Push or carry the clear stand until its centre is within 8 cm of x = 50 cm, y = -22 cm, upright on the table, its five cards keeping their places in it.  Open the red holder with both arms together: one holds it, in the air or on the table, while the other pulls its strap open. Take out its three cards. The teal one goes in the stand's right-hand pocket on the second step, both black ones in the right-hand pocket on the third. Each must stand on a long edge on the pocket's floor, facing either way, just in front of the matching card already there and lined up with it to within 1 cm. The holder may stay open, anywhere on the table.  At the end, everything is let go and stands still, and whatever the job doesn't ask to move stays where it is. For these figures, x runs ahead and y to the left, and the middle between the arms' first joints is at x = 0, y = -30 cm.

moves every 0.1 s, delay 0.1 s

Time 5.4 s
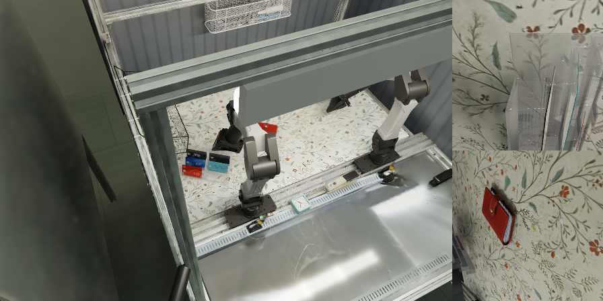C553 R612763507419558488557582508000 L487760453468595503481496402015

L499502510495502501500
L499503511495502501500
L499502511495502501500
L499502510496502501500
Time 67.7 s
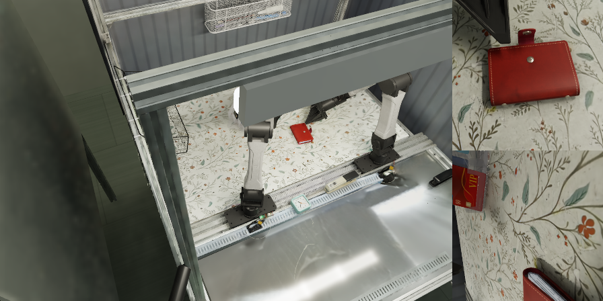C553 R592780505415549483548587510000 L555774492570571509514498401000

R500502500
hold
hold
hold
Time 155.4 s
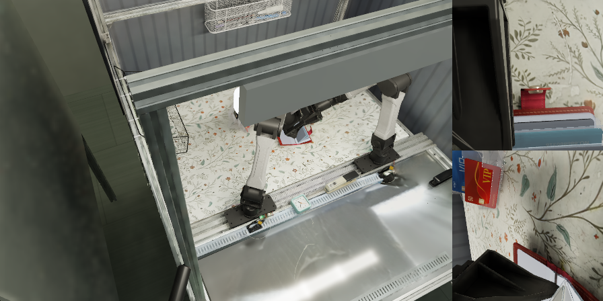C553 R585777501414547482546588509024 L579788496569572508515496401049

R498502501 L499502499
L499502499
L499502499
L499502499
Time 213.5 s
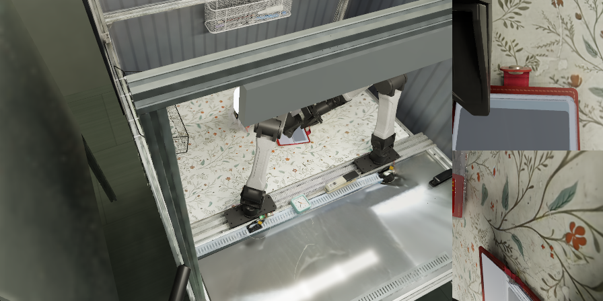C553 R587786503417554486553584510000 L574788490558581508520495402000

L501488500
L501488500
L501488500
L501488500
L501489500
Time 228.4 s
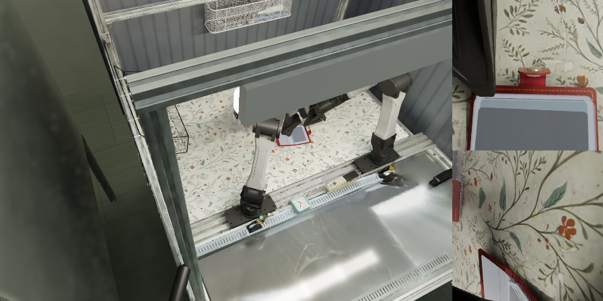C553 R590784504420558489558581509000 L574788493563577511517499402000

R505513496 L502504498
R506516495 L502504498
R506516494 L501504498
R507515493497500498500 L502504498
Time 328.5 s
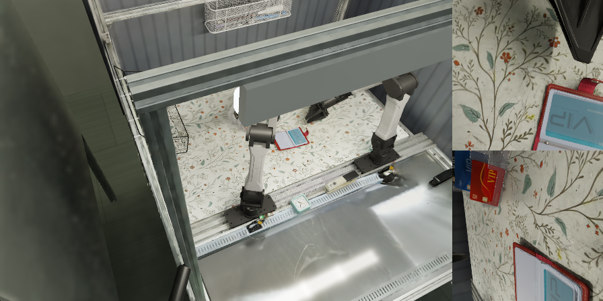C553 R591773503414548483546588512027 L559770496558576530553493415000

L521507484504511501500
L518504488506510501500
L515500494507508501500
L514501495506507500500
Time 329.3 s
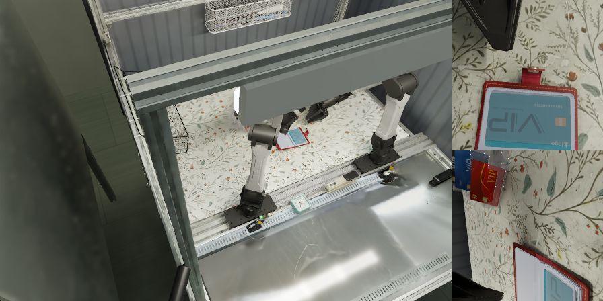C553 R591773503414548483546588512027 L568778486560578518537493407000

L507497499505503500500
L507498499504503500500
L507497499504503501500
L505497501504502500500
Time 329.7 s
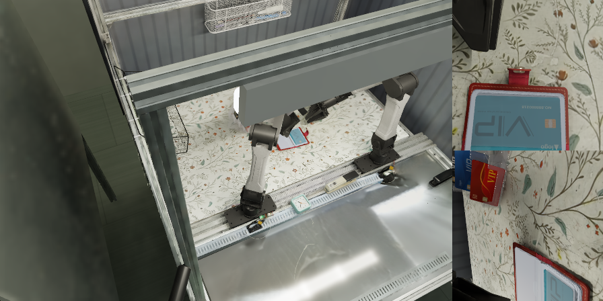C553 R591773503414548483546588512027 L570779484560578517535493406000

L503497501504501500500
L501497502504500500500
L501496503503500500500
L501494504504500500500
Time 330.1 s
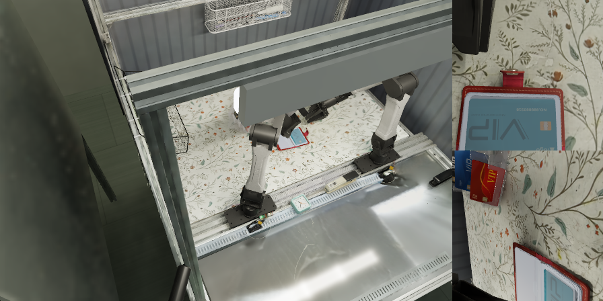C553 R591773503414548483546588512027 L570780484561578516533494406000

L501494504504500500500
L501494504504500500500
L501494502
L500495501
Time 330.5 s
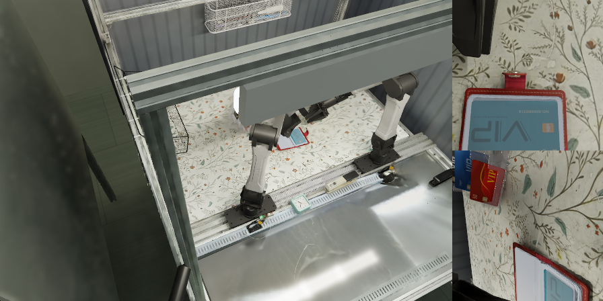C553 R591773503414548483546588512027 L571780484561578518533495406000

L500496501
L500498501
hold
hold
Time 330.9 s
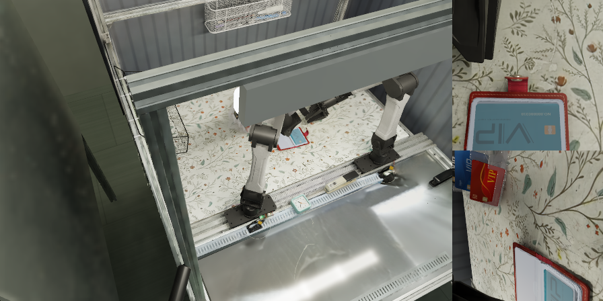C553 R591773503414548483546588512027 L571779485561577519533497406000

hold
R496505501 L503505503
R491509502500498500500 L506509508501500499500
R489512503500498500506 L508512511501500498500
R488510504501498500506 L509515512501500498500
R489506506 L508517510
R491502507502499501500 L507514506499500498500
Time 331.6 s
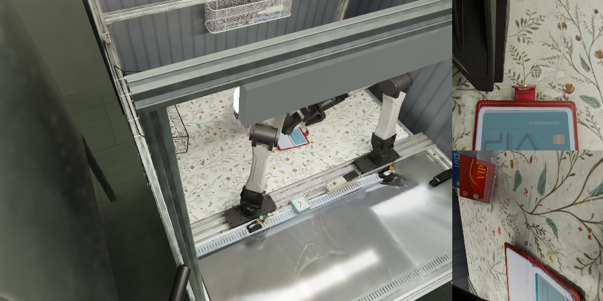C553 R589778502415548479547588512034 L572780488562576522533500405000

R492502507 L506512506
R492504506 L506511507
R492505504502499500500 L507514506498500498500
R491506504 L507516506498500498500
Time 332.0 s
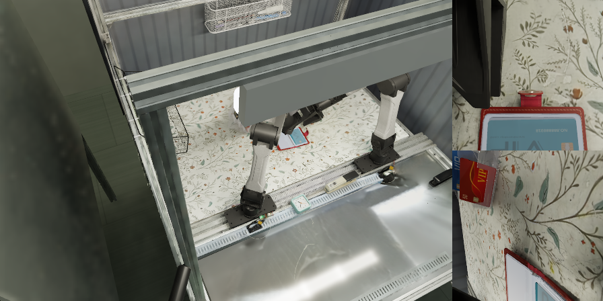C553 R587779503415548478546588513033 L573782490562575523532502405000

R492504505 L507513505498500497500
R494502505 L506510504498500497500
R496501505 L505508502497500498500
R497500505 L505508500497500498500
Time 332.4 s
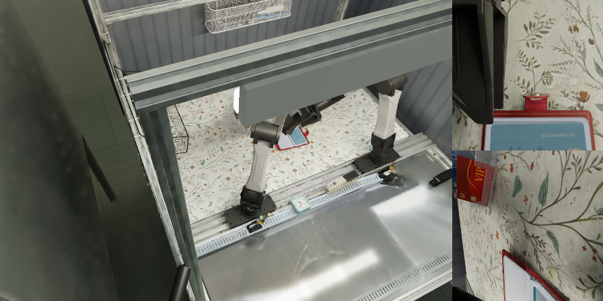C553 R586780503415548478546588514033 L574783491563574524532503405000

R497501504 L504509499496500498500
R497501504 L504509499496500498500
R498501504 L503507499496500499500
R499501503 L503503500
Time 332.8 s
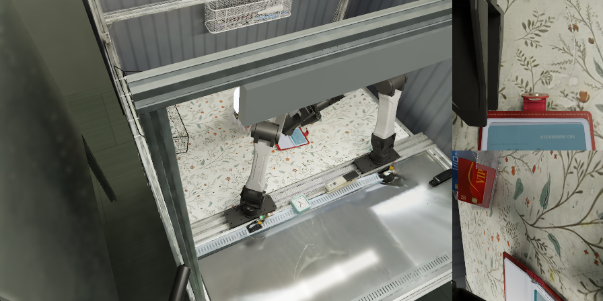C553 R585780504415548478546588514033 L575786490563574522532500405000

L502497502
L502496502
hold
hold
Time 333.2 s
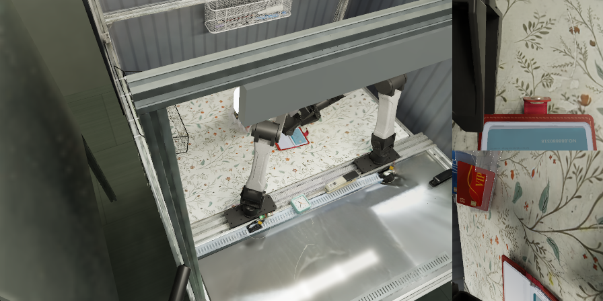C553 R585780504415548479546588514033 L575785491564574522532500405000

L499501498
L499501498
L499501499
hold
hold
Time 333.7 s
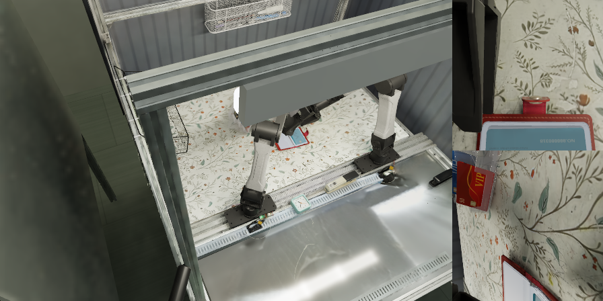C553 R585780504415548479546587514033 L575785491564574521532499405000

hold
L499503500
L498507499499500500500
L497510499498499501500
L497512498
L497510499
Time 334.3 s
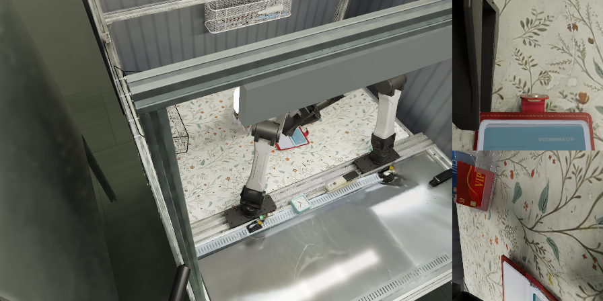C553 R585780504415548479546587514033 L575786491563575520532498405000

L497509499498499501500
L496511499
L496510499
L496510499498499501500
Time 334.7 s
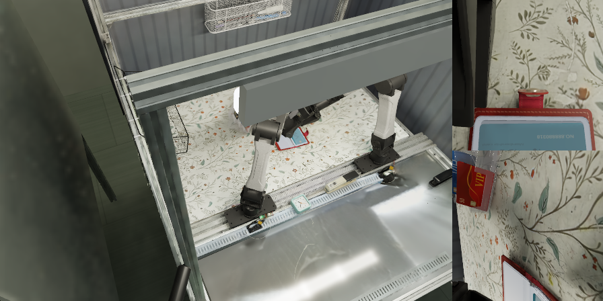C553 R585780504415548479546587514033 L575788490563575519532497405000

L496511499
L496511499
L496510499
L497510498
L497510498
L496510498
L496510499
L497510498
L497510498
L497510498
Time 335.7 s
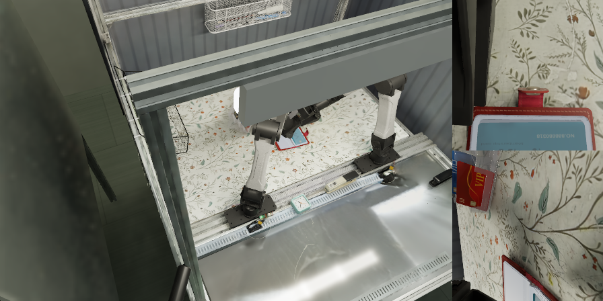C553 R585780504415548479546587514033 L575788490563575518532496406000

L497510498
L496510498
L496510499
L496510499
L496510498
L497504500
L497498502502499501500
L498496502503500501500
L500493502503500501500
L503493500503501501500
L505493499503502501500
L505493499503502501500
L505493499503502501500
L505493499503501501500
L505493499503501501500
L505493499503501501500
L505493499503502501500
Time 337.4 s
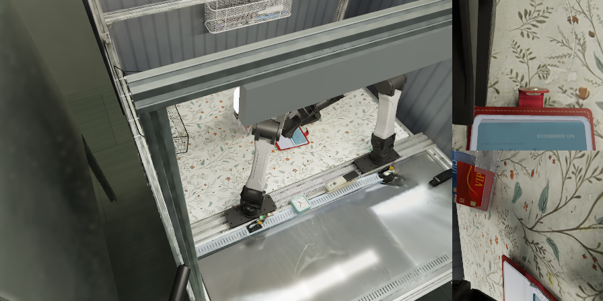C553 R585780504415548479546587514033 L575788490564575518533495406000

L504493499503502500500
L504493499503502500500
L505493499503501500500
L504493499503501500500
L502494499
L498494501
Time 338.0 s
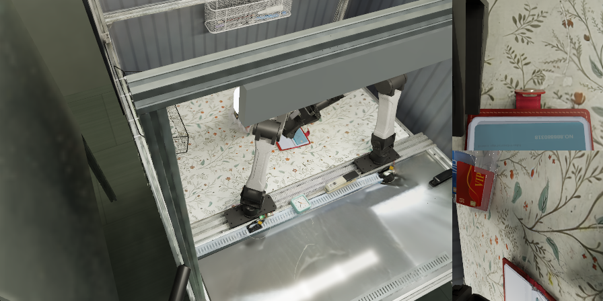C553 R585780504415548479546587514033 L577788489564575518531497405000

L497494501
L498494501
L498494502
L499495502
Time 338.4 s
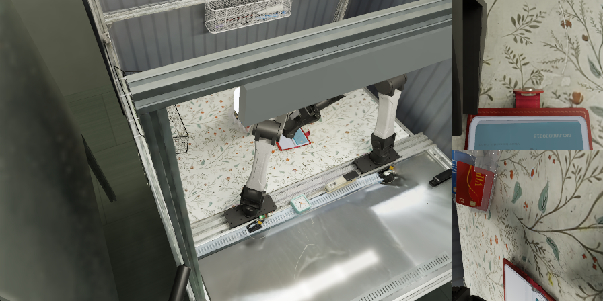C553 R585780504415548479546587514033 L577787489564574519531498405000

L499498501
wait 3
R502500500 L500497501
R505500500 L500494501501500500500
R506500500 L501491502502500500500
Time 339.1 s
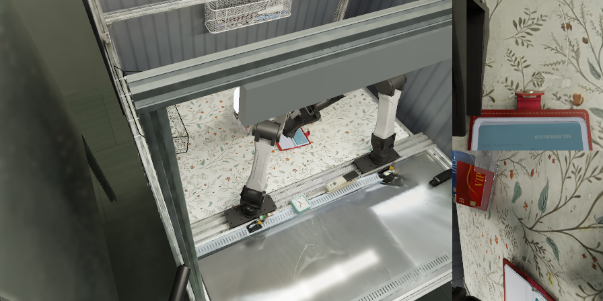C553 R585780504415549479546587514033 L577787489564575519531498405000

R505500499 L501491503
R504499500 L501493503
R503499499 L501496503
R502499499 L501498502
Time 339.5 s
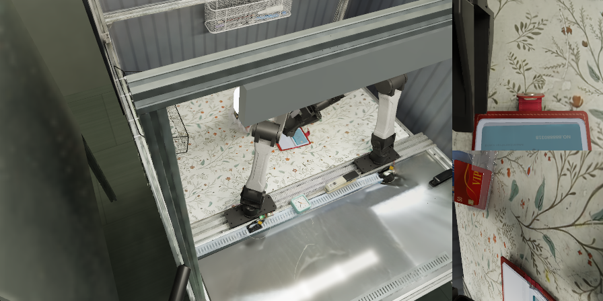C553 R586780504415549479547587514033 L576785490564574521531499405000

R502499499 L502498501
R502499499 L504498500501501499500
R502499500 L506498500501502499500
R502499499 L507498499
R501499499 L507498499
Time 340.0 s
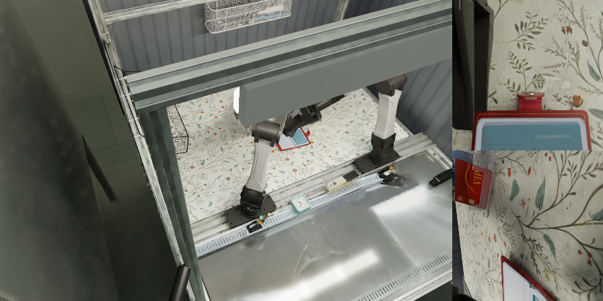C553 R586780504415548479546587514033 L577785490564574521531499405000

L506498499
L504498500
L504498501
L504498501
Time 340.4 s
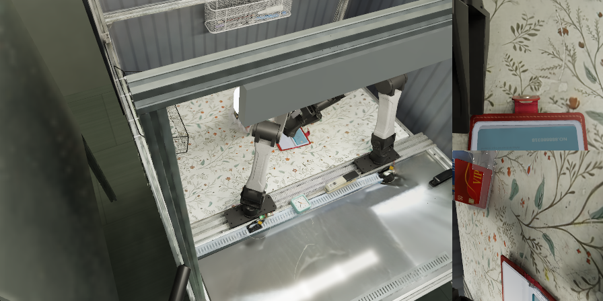C553 R586780504415548478546587514033 L577785489564574520531499405000

L504498501
L503498501
L503498501
L502498501
L502498501
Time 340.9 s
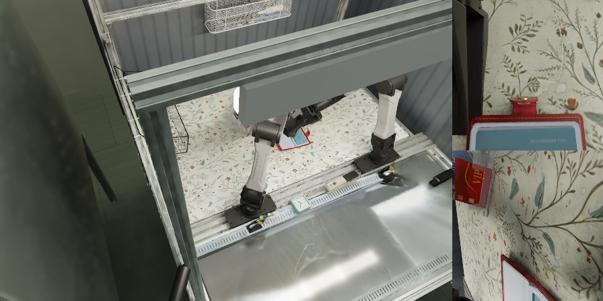C553 R586780504415548478546587514033 L578785489564574520530499405000

L502498501
L502498501
L501498501
L501498501
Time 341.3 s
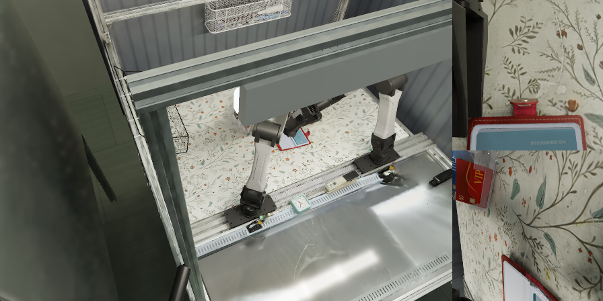C553 R586780504415548479546588514033 L578785489564574520530500405000

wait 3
L501500500
L503500499500501500500
L502500499
L502500499
L501503499499501501500
